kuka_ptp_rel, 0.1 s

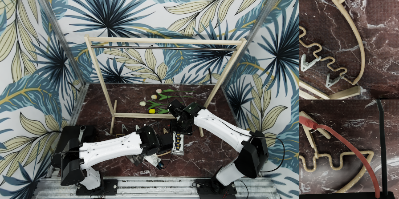R joints 40 91 77 -69 5 47, 246 -120 144, 13 0 -99, -14 -99 -2, 67. L joints -72 89 79 -85 -21 57, 139 89 174, 31 20 -93, -75 65 -11, 92. Camera -109 60 881, 62 -2 -79, -1 -100 2

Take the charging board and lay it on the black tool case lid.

R: PTP_REL {A1 1.87, A2 1.55, A3 1.98, A4 0.04, A5 0.63, A6 -0.52}
R: GRIP(25.9)
L: PTP_REL {A1 -2.27, A2 3.89, A3 5.16, A4 -0.20, A5 -1.30, A6 5.78}
L: GRIP(92.4)
